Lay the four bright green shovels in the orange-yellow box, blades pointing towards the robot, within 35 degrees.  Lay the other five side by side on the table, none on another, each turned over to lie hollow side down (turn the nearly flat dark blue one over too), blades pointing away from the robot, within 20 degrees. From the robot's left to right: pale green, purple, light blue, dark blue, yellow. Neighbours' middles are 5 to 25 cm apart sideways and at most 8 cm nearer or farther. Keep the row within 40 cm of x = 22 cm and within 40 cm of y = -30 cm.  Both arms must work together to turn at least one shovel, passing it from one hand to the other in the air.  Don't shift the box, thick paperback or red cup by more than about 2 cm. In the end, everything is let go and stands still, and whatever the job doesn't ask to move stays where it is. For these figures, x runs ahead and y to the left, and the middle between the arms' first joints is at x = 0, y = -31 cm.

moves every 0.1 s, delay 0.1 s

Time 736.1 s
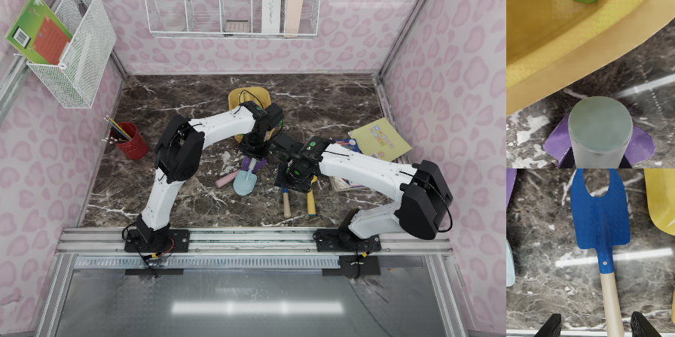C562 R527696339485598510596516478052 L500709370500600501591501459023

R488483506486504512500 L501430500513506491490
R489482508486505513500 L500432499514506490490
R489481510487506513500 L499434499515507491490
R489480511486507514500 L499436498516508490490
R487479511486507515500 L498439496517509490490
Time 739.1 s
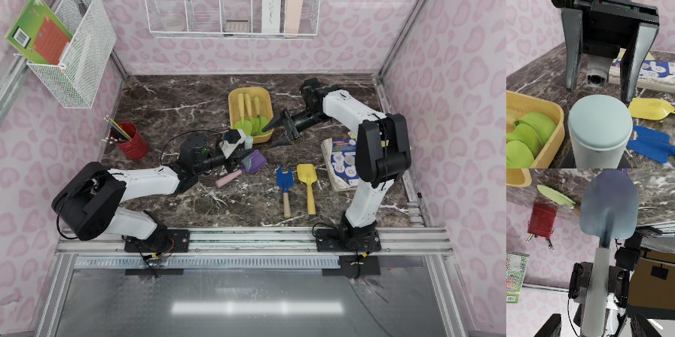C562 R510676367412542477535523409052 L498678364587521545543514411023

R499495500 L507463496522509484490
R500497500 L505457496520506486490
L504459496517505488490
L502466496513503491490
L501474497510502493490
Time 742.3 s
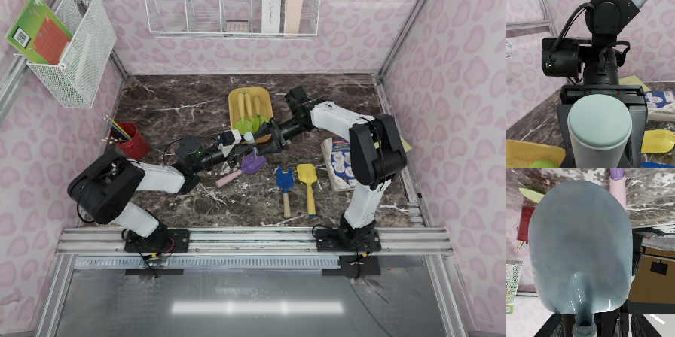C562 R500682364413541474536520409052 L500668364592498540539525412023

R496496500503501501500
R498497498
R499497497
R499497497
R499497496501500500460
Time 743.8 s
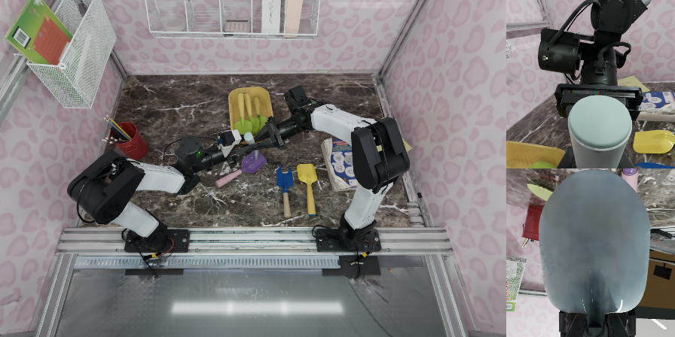C562 R498681364412541477534523409018 L500667364592497539539526412035

L501504500
L500507501497500501500
L500507501497500502500
R503498502 L494508498497500502500
R505497503 L489508495497500502500
R510495501503498498490 L479509490496500503500
R514493499504496496490 L470511486494499505500
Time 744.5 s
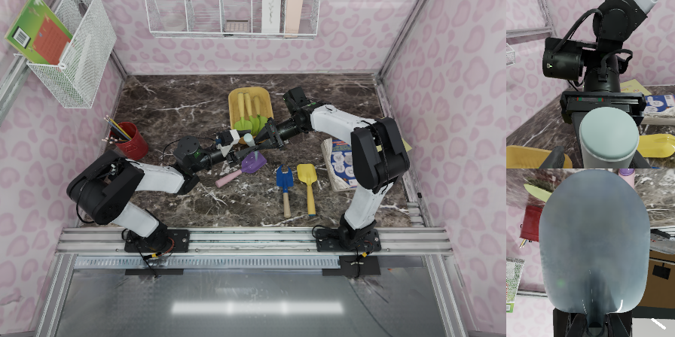C562 R498682363412542477535522409018 L499666363592495540540527412045

R515492495509493492490 L474513486490498510500
R516494490513490488490 L481517490487497515500
R516499483515487485490 L489527493482497520500
R516501479517486483490 L492536498478495524500
R515503477518484482490 L492540500477494526500
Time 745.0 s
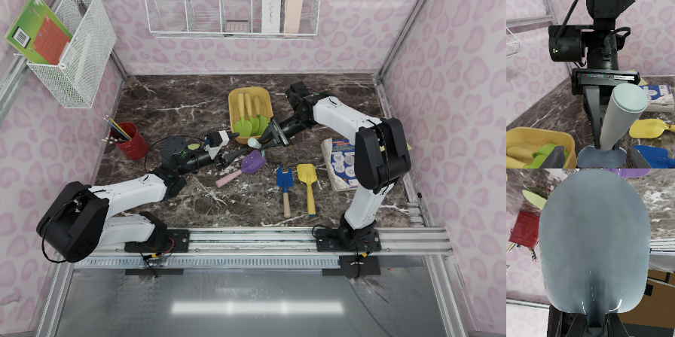C562 R503680362420554476545529416018 L491664360590506542540524411045

R516505478518484481490 L491542498476493528500
R516507481518484480490 L490543496477493528500
R517508482518485480490 L488542494478493528500
R518509483519485480490 L486541493479493527500
R518508484519485481490 L486541493479493527500
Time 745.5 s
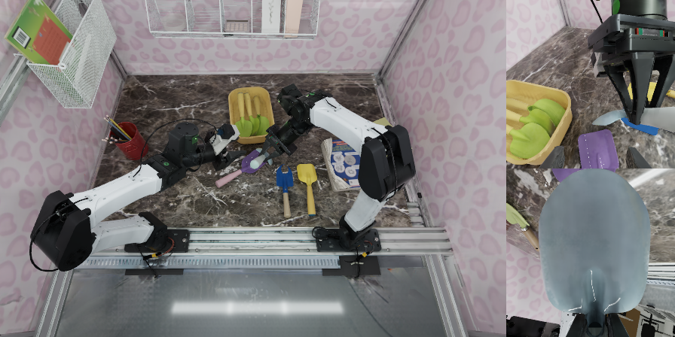C562 R507682353440576475568532434018 L490672361580540544542515410045

R519510485519486480490 L486541493479493527500
R520514484518486479490 L485539493479493527500
R522516484517486478490 L483537492479493527500
R522516485517487478490 L483535491480493526500
R522514487518487479490 L482534490480492526500
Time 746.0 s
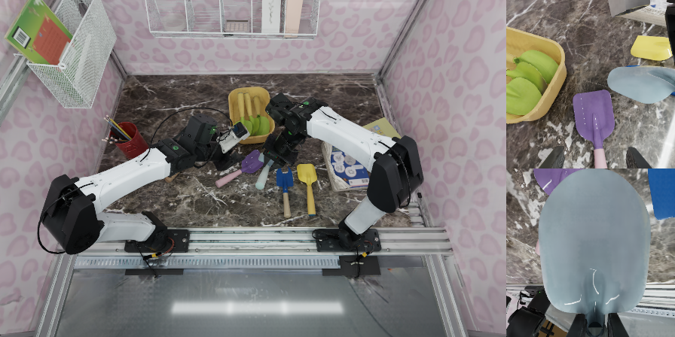C562 R511684346462591485585529456018 L488682361561570537545509411045

R522512488518488480490 L482533489480492525500
R518508494513492485490 L483525490484494519500
R516506499510495488490 L482522489485494518500
R513505502507497490490 L483520489486495518500
R511505500506497491490 L486518490487495517500
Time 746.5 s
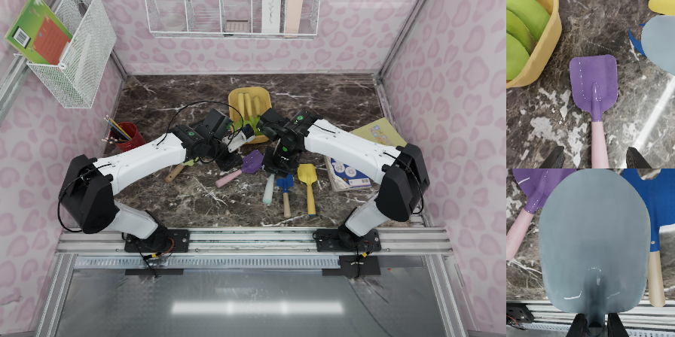C562 R515687342479598496594520472018 L486690360541587527549504413045

R509503499504498493490 L486518490487496516500
R509503500502499495490 L485517488487496516500
R508502501501500496490 L485515489487496516500
R508502501501500496490 L487513489489497513500
R507501501501500496490 L486512489490497512500
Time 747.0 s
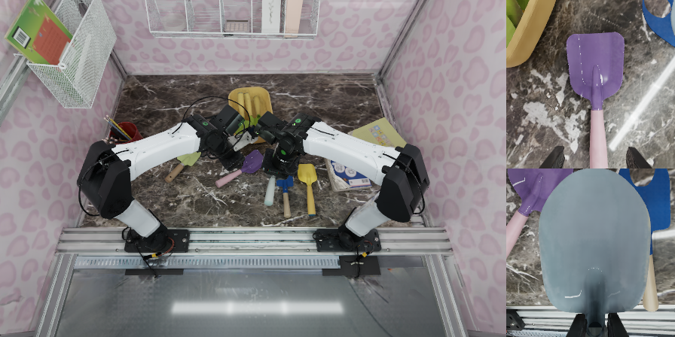C562 R515687342482598499595517475018 L485694360526595518552502415045

R506501500501500497490 L486511488491497512500
R504501500 L488509490492498510500
R502501500 L489507490494499508500
L489505490495499506500
L490504491496499505500
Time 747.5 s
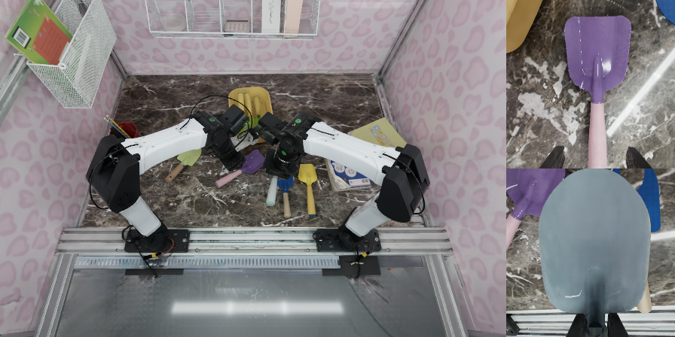C562 R517688342485599500596514475018 L483696359519597513554501416045

L491504492496499505500
L491504492496500505500
L493503493497500504500
L495502495498500503500
L498502497
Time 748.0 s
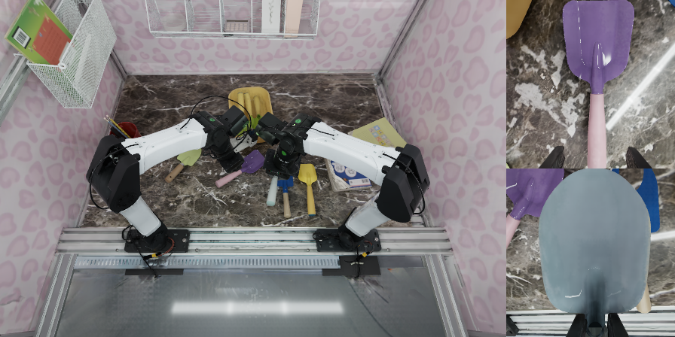C562 R517688342485599500596514475018 L481696357515598511555500416045

L499501499
hold
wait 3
L496507497498500502500
L491515493496500504500
L486529489494500507500
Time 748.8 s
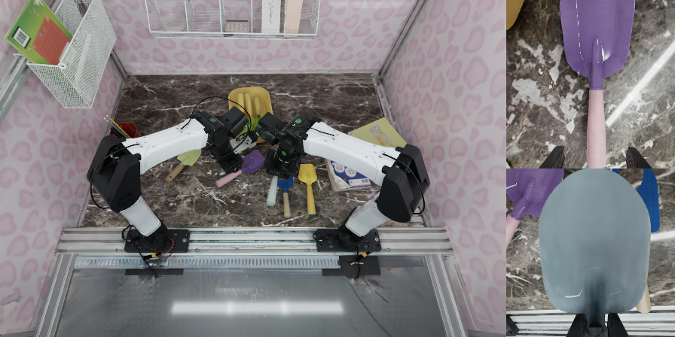C562 R517688342485599500596514475018 L481697357513599509555500416045

L482540485493500509500
L484538486494500508500
L491537492497500505500
L498535499
L500532501
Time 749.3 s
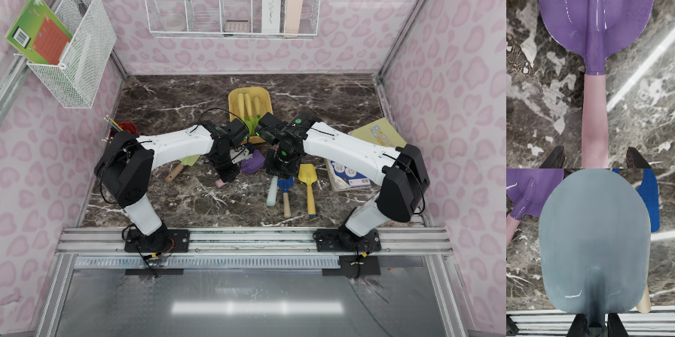C562 R517688342485599500596514475018 L476709352504600502555500416045

L500527500
L501516501
L501509501
L499506499
L497506497
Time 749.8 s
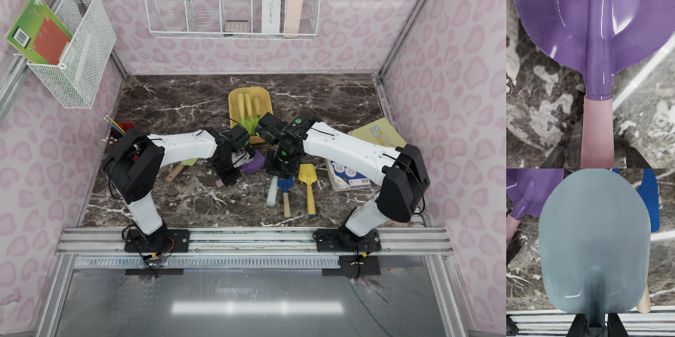C562 R517688342485599500596514475018 L477716353505600503555500416045

L497506496
L496506496
L496505496
L498503497
L499501499499500500460
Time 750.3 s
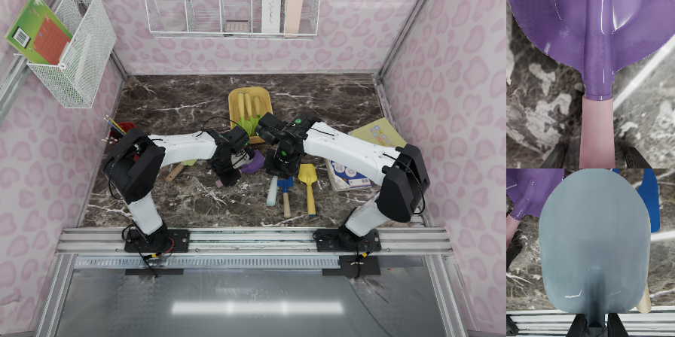C562 R517688342485599500596514475018 L476717353504600503555500416045

L499501499499500500460
L500501498499500500476
L500501498499500500478
L500501498499500500478
L500501498499500500478
L500496498
L500491498
L498477497499499498490
L496464495499498495490
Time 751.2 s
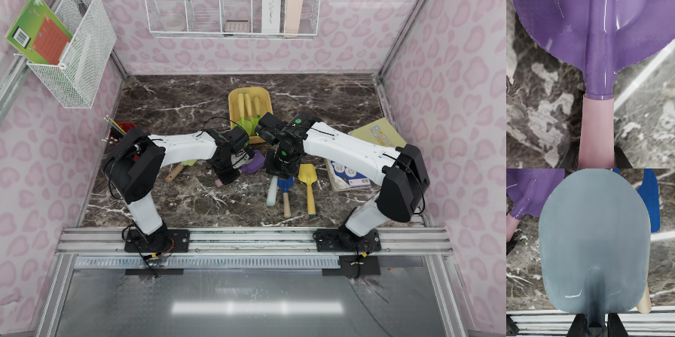C562 R517688342485599500596514475018 L476717353504600503555501416023

L490449489498495489490
L486439486499492482490
L483441484498489478490
L481451478496489477490
L485463478493489476490
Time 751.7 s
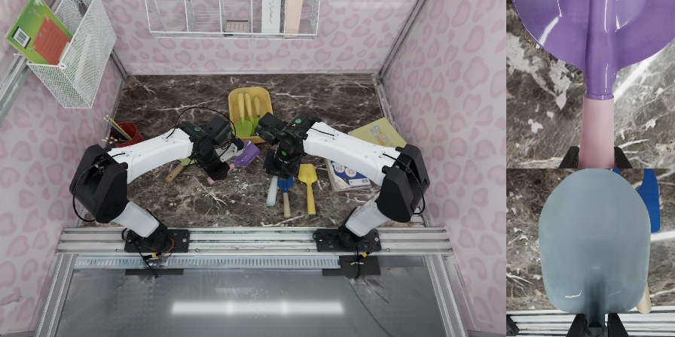C562 R517688342485599500596514475018 L470700349520598503561490422023

L489469480493489475490
L496473487494490473490
L501476491495490472490
L506479497496490472490
L511481503498490471490
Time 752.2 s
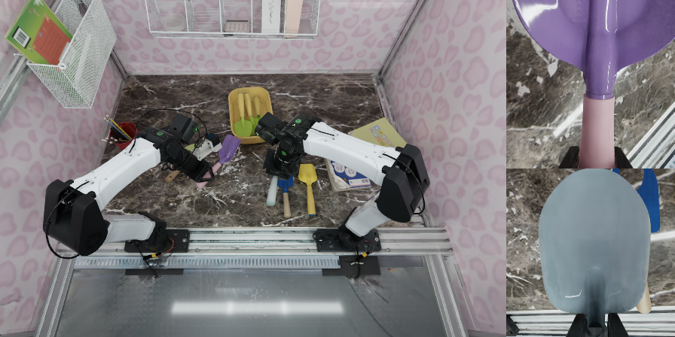C562 R517688342485599500596514475018 L464692343546589499568464436023

L516482510500490470490
L519482516501490469490
L523481523502490469490
L526480528503489469490
L530480534504489469490
